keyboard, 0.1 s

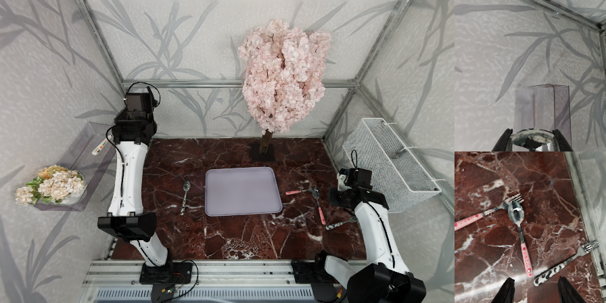R 456 734 348, 19 89 41, 96 -8 -25, 39. L -375 449 516, -73 38 57, 46 89 -1, 37. Camera 890, 0 77 64, 100 1 0

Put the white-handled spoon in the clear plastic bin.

R> a1 f5 s1 k1 q1 L> a13 s4 q2 x37
